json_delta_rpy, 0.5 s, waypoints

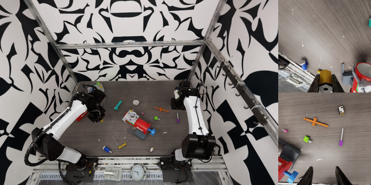R 300 -316 211, 27 6 -96, -3 -100 -8, 36. L 236 184 175, 2 -4 -100, 77 -64 4, 19. Camera -133 -87 921, 62 1 -78, 0 -100 -2

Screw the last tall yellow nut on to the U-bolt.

{"right": {"position": {"x": 1.0, "y": 2.0, "z": 3.8}, "rotation": {"roll": 1.0, "pitch": -3.7, "yaw": 1.6}, "grip": 0.39}, "left": {"position": {"x": 5.9, "y": -60.6, "z": 21.3}, "rotation": {"roll": 0.6, "pitch": 0.4, "yaw": 6.8}, "grip": 0.00}}
